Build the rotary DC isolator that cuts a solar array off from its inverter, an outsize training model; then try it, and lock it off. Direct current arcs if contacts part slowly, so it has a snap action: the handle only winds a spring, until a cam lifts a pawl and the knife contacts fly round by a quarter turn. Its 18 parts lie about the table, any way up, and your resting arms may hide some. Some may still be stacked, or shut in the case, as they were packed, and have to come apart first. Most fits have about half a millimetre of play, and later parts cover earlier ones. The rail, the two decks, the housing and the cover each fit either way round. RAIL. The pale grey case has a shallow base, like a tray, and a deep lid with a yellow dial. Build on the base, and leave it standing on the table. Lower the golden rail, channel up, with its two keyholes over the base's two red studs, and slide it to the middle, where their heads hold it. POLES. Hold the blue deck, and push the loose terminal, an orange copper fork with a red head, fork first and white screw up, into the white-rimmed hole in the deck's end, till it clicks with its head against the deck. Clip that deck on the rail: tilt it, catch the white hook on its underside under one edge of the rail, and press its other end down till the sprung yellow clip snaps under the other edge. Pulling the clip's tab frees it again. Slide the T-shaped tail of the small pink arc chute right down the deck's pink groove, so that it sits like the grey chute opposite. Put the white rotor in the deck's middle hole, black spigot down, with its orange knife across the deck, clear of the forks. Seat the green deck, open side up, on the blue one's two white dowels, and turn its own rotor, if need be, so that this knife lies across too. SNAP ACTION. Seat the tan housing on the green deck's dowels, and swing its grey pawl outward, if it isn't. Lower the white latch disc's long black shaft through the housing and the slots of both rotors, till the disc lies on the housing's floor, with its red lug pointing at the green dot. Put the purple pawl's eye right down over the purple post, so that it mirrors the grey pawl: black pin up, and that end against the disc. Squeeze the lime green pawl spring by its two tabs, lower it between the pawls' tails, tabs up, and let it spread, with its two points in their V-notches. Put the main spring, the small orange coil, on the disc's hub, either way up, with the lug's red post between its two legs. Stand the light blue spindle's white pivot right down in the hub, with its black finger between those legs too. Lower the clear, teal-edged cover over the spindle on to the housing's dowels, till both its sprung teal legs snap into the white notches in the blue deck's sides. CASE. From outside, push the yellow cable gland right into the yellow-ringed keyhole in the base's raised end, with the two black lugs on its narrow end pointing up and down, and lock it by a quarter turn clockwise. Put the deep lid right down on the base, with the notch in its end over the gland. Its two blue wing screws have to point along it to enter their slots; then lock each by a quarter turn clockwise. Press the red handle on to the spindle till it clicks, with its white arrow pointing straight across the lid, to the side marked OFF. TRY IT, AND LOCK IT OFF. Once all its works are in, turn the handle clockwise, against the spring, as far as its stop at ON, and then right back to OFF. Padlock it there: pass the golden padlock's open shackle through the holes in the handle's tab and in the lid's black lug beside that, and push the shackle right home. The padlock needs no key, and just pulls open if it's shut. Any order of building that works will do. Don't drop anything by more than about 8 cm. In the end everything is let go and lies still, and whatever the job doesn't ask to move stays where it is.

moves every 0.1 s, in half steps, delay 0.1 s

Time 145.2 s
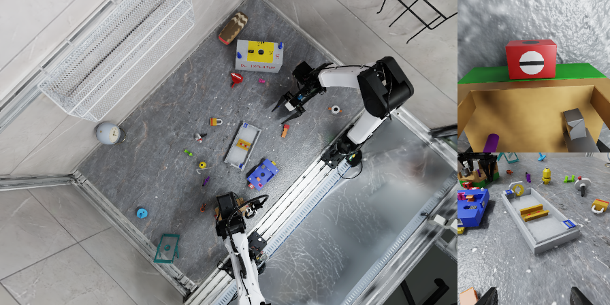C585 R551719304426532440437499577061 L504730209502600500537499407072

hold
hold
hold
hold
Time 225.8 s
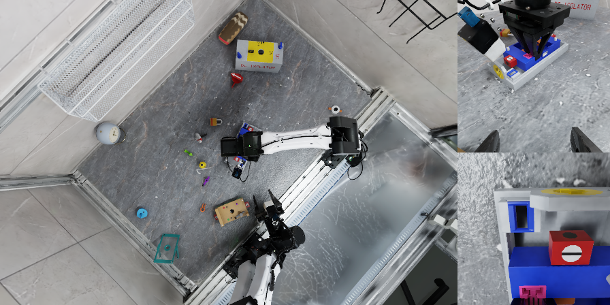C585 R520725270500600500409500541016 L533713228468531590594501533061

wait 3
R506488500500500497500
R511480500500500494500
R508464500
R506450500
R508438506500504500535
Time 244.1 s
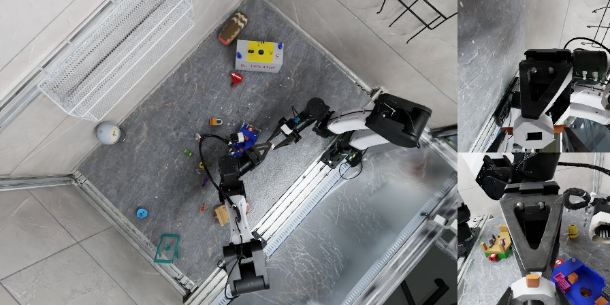C585 R540699273421507439440516579033 L537698273578520559509403521046

R500500506 L499510493
R500500506 L500510494
R500500506 L503508494
L502508496
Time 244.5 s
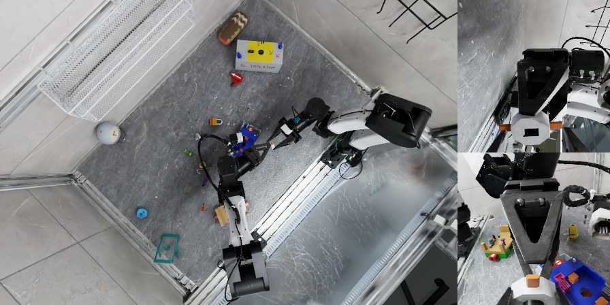C585 R540699273421507439440516579033 L536698273578520559509403522046

L502508496
L500508497
L500508497
L500504500
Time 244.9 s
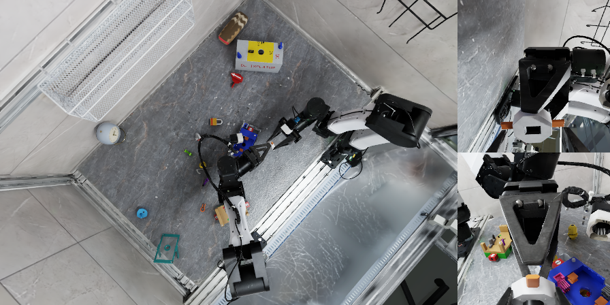C585 R540699273421507439441516579033 L536698272579520558509403522046

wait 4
L504504502499500499500
L508504503
L511504506500502497500
L513504507
L511506509500500497500
L514504509
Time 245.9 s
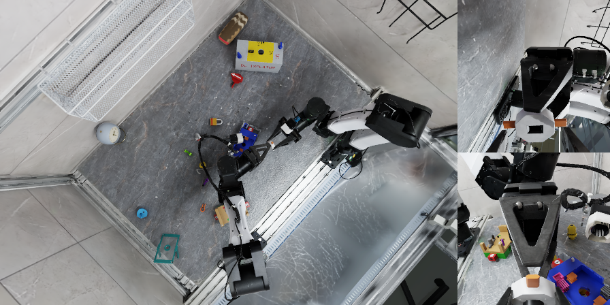C585 R540699274421507439441516579033 L536698272579520558508403523046

L517504509502502496500
L517504512
L512506510
L510502507
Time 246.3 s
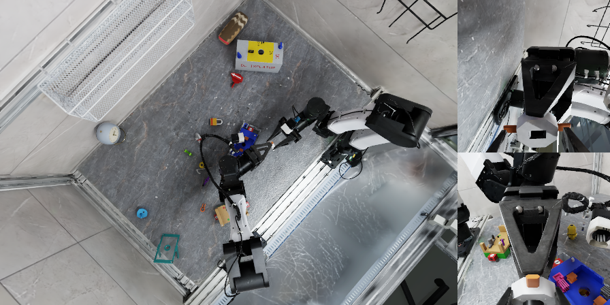C585 R540699274421507439441516579033 L538699273579519558507403523046

L507498507
L508498506
L508498506
L508500506
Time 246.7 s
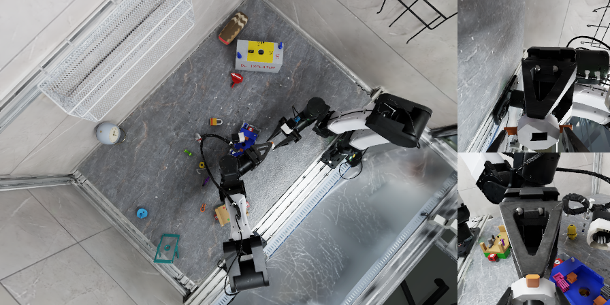C585 R540699274421507439441516579033 L538699273580519558506403523046

L506500506
L503502506
L498500504
L498498504
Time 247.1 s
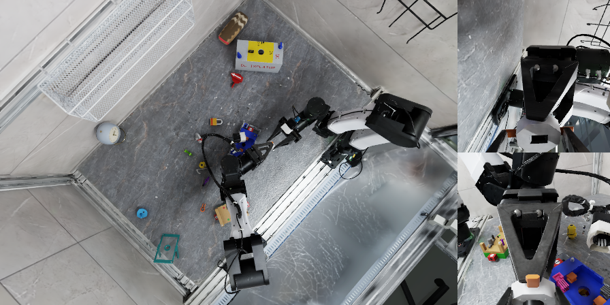C585 R540699274421507439441516579033 L539699273580518557506403523046

hold
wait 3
L500498503500500500494
L500498503500500500494
L500498503500500500488
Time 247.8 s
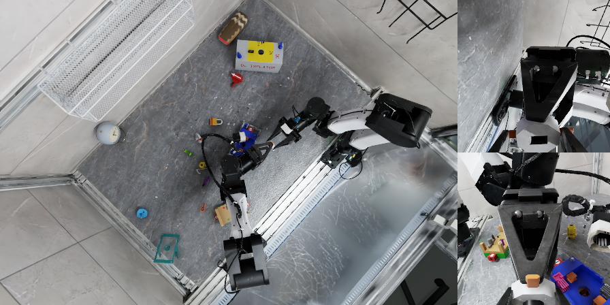C585 R540699274421507439441516579033 L539699274580518557506403523042

L501500501500500500488
L500500500499500501488
L500502500497500500488
L500502500497500500494
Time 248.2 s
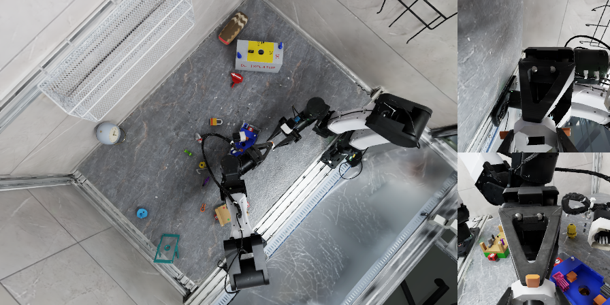C585 R540699274421508439441517579033 L539699274580518558506403522033

L500502500497500500494
L500502500497500500494
L500502500497500500504
hold
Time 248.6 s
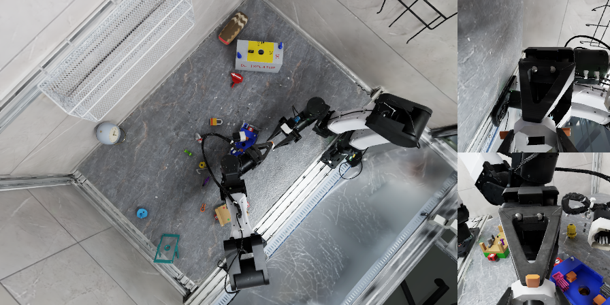C585 R540699274421508440441516579033 L539699274580518557506403522033

hold
hold
R500500500501500501517
R500500500501500501517
